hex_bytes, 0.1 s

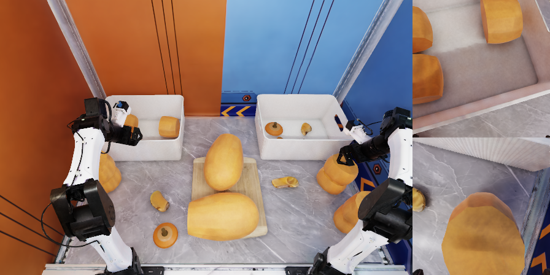R 520 672 473, -8 95 30, 97 1 23, 93. L -301 654 574, 21 78 59, 96 -6 -27, 93. Camera 873, 0 76 65, 100 1 0

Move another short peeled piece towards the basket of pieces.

79F8057F580B7FA7F60057867C47998168047E7001
